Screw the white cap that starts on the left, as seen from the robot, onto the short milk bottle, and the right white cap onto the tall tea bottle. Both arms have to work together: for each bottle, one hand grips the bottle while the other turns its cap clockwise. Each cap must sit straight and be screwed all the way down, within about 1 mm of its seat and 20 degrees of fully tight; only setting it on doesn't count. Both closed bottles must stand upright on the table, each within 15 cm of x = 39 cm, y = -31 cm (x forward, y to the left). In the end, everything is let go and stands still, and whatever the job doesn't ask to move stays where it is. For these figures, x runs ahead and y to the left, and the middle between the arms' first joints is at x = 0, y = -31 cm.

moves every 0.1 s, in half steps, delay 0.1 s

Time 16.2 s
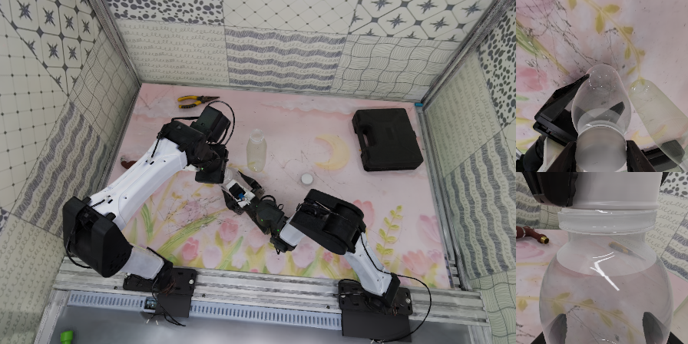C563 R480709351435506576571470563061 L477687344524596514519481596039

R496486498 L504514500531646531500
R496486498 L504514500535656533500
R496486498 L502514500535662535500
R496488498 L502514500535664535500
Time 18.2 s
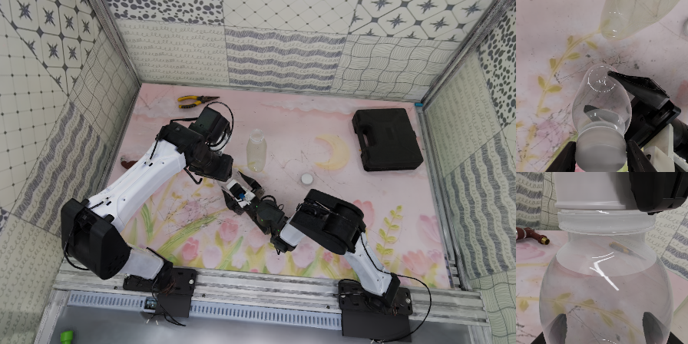C563 R480709351435506576572471563061 L474688344521596517593486466041

R496490498 L500500500500500500500
R496492496
R500492500 L504502502
R502496502 L506504503
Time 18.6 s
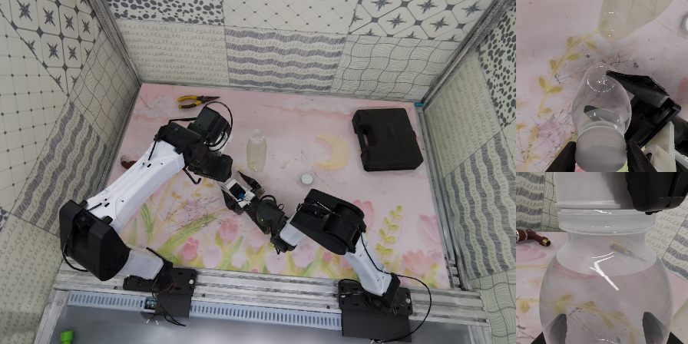C563 R480709351434505575571471564061 L474688343521596517592486465041

R502496502 L506506503
R502496502 L504504504500502500514
R502496502 L504502504500502500511
R504500502 L500490502500502500507
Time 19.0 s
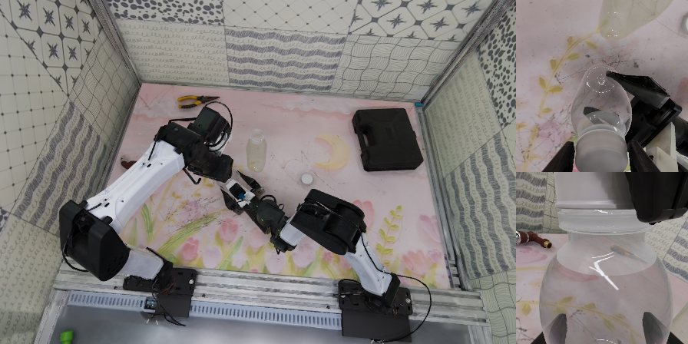C563 R479706351433501574571472565061 L474688343521596517592486464048

R512538505493508489490 L496474498
R514542505493508489490 L492450497502500500500
R517544507491510489490 L489430493504502500500
R536540503489514491490 L490424499510502495500
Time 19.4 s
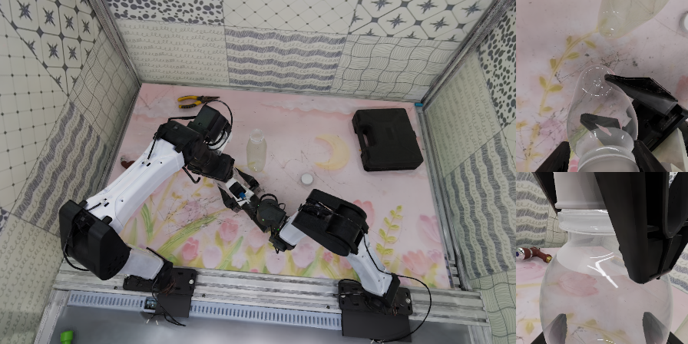C563 R478702350432497573571473565061 L474685343521596517592486464052

R554534501488520495490 L490430501514504495500
R592526496484526497490 L497448508519504488500
R622510496482532504490 L500456520527504484500
R645504506480530506490 L509476531536506473500
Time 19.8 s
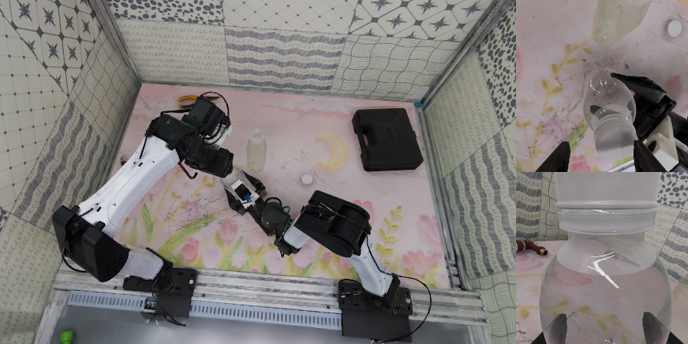C563 R485704348437501577574474561061 L474678344525595520591485461052

R650502517479528508490 L519502538541508464500
R650514541479522508490 L532516543545510460500
R641526550477516508490 L543510555550512456500
R616538566477506508490 L548496562556514453500
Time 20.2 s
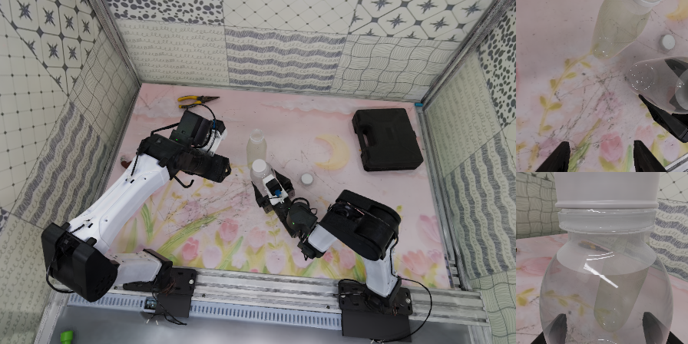C563 R508700351448503585584481552061 L474685345535588531588480457052

R595544576477498510490 L548488564558516453500
R562548593477486510490 L546480562560516455500
R537554603477476510490 L545474558562518456500
R506570614477464508490 L541470555563518458500
